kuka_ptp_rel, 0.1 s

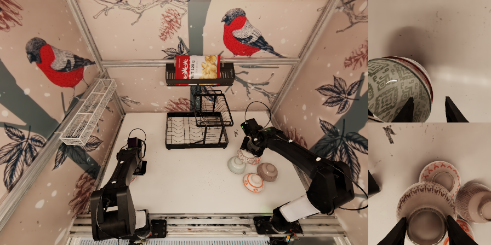R joints 19 89 70 -54 17 46, 330 -245 127, 33 -19 -92, -50 -87 0, 48. L joints 7 78 50 -51 -11 8, 247 371 76, 14 24 -96, 2 -97 -24, 38. Camera -107 112 855, 66 -1 -75, -3 -100 -2

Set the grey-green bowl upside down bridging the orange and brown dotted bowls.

R: PTP_REL {A1 0.04, A2 -0.05, A3 -0.04, A4 0.03, A5 0.01, A6 0.04}
R: GRIP(2.9)
L: PTP_REL {A1 0.03, A2 -0.02, A3 0.04, A4 -0.06, A5 0.00, A6 0.02}
L: GRIP(38.2)
